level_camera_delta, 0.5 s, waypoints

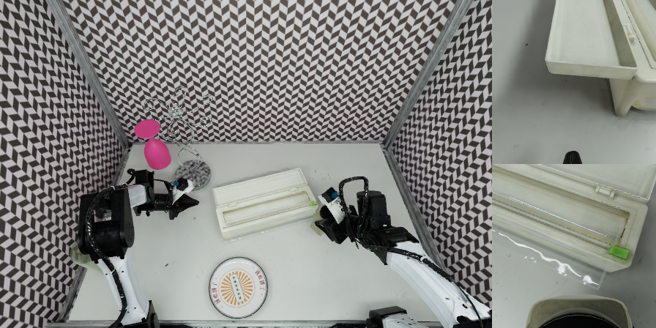R 227 750 399, -46 68 57, 77 -2 64, 49. L -189 824 503, 86 45 24, 28 -2 -96, 0. Camera 888, -1 77 64, 100 1 0

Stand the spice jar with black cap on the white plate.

R328504391494455497495 L500500500500500500500
